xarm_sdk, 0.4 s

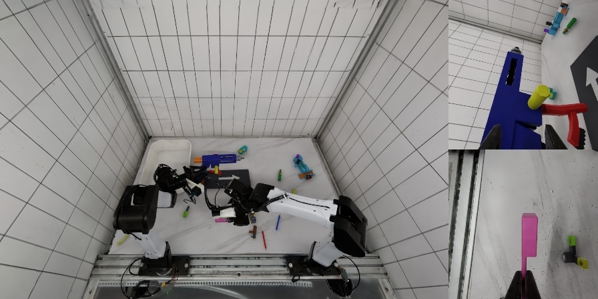R 149 36 124, -7 42 -90, 99 12 -2, 3. L 356 152 172, 46 -89 -3, -26 -10 -96, 35. Camera -120 61 893, 65 0 -76, 0 -100 0
right.set_servo_cartesian([148.6, 35.6, 124.5, -178.9, -25.2, 96.6])
right.set_gripper_position(30)
left.set_servo_cartesian([356.3, 152.0, 171.8, -92.0, -15.8, -152.4])
left.set_gripper_position(320)

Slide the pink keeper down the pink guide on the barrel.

right.set_servo_cartesian([174.2, 23.3, 182.0, -174.2, -36.6, 84.9])
right.set_gripper_position(0)
left.set_servo_cartesian([345.5, 147.5, 190.2, -96.7, -31.5, -144.6])
left.set_gripper_position(319)
